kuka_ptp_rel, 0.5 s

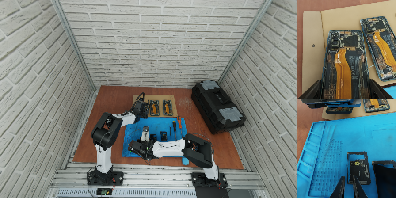R joints 75 119 74 -20 45 65, 234 91 47, 76 10 -64, 2 -99 -12, 16. L joints -26 111 64 0 -11 -12, 450 115 51, 68 -13 -72, -18 -98 0, 77. Camera -123 71 894, 64 -1 -77, 1 -100 2

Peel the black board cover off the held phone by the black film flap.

R: PTP_REL {A1 0.82, A2 -8.47, A3 -4.66, A4 -6.39, A5 2.26, A6 0.10}
R: GRIP(39.9)
L: PTP_REL {A1 -0.66, A2 6.46, A3 3.72, A4 0.60, A5 -4.69, A6 -4.49}
L: GRIP(36.4)
